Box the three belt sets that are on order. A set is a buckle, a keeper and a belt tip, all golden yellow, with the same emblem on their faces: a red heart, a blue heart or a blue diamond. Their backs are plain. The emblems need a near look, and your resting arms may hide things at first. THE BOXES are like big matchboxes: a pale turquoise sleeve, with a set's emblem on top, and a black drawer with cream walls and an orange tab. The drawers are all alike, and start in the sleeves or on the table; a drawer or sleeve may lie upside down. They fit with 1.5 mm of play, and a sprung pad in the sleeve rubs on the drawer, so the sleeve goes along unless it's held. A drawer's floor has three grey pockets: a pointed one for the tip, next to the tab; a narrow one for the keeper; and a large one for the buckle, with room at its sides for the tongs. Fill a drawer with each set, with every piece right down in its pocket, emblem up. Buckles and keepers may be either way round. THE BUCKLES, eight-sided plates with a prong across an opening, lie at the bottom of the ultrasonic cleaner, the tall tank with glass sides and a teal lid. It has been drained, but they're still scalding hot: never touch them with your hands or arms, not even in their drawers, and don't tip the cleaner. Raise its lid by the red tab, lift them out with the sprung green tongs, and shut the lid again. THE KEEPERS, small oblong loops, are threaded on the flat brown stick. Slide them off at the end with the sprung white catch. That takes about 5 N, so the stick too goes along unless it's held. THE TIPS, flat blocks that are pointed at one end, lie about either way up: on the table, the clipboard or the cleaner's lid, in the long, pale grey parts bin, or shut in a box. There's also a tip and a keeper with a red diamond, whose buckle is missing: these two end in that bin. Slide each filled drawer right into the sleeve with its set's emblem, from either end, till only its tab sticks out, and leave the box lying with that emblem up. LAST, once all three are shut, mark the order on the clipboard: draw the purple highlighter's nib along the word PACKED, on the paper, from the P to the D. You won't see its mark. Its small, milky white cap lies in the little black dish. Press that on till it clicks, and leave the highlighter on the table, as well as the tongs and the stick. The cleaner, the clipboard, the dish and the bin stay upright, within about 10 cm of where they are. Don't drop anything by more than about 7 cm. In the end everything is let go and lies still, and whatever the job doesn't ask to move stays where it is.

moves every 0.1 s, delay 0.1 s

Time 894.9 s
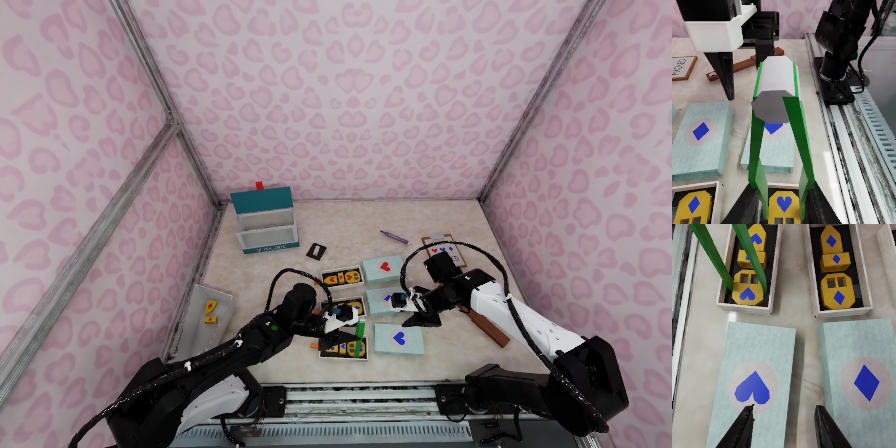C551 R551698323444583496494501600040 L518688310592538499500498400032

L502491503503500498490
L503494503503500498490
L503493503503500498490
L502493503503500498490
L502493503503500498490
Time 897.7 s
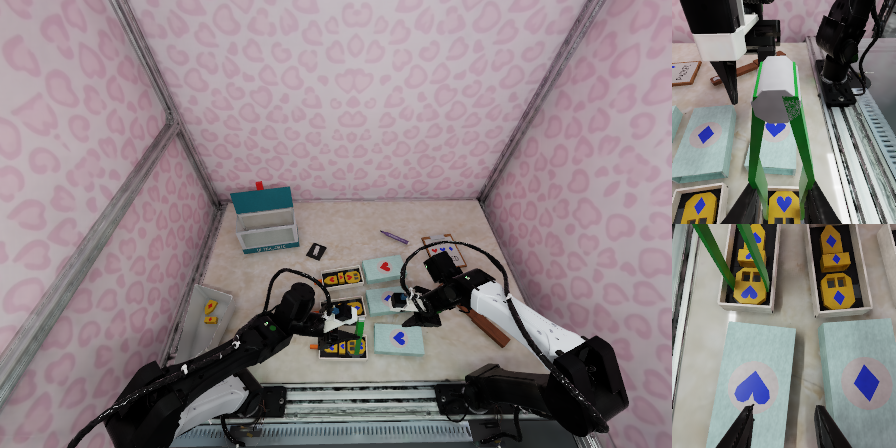C551 R551698323444583496494501600040 L518686311593537500500501400032

L499500497
L499500497
hold
hold
hold
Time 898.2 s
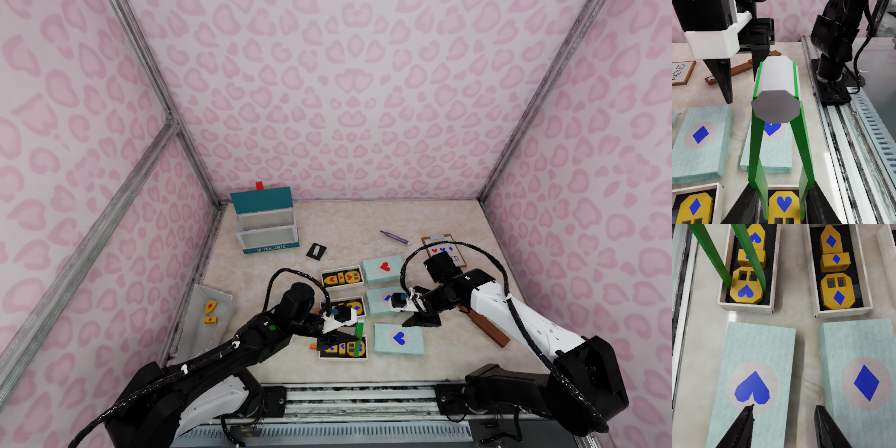C551 R551698323444583496494501600040 L518687310593537498498500400032

hold
L501499501
L501499501
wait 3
L500500502
L499500502
L499499502
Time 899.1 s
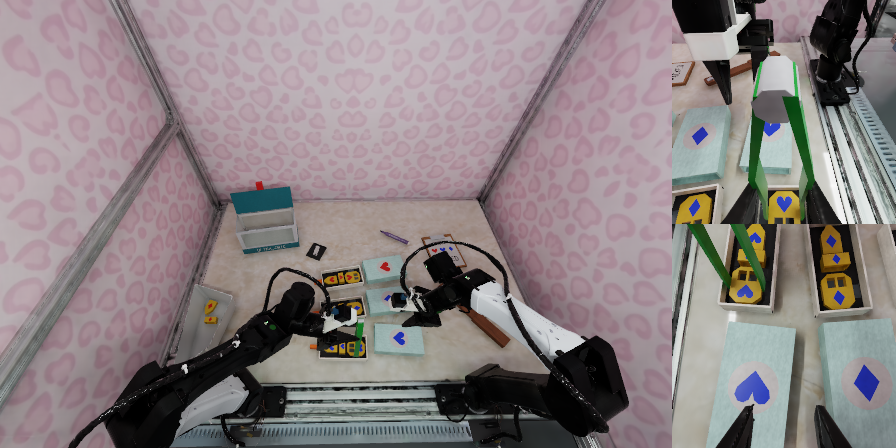C551 R551698323444583496494501600040 L518686310593537498497500400032

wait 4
L500501499
L500502499
L500503500
L500504500
L500505500
L500505500
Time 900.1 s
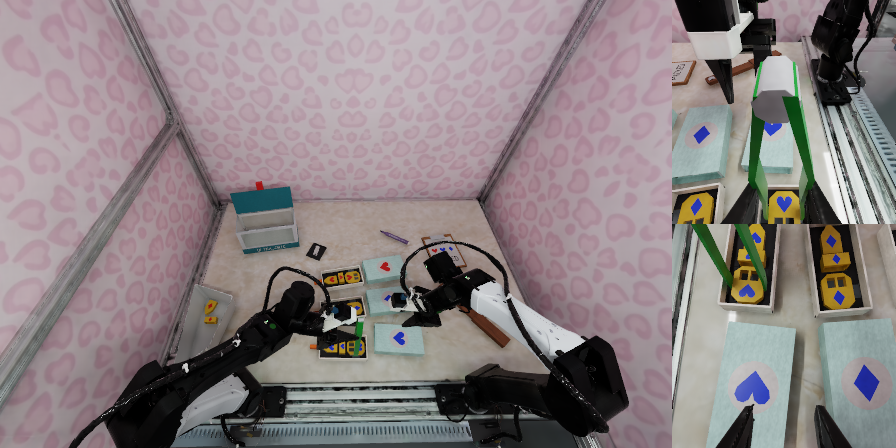C551 R551698323444583496494501600040 L518686310593537498498500400032

L500504500
L500503500
L500503499
L500503499
L499503499
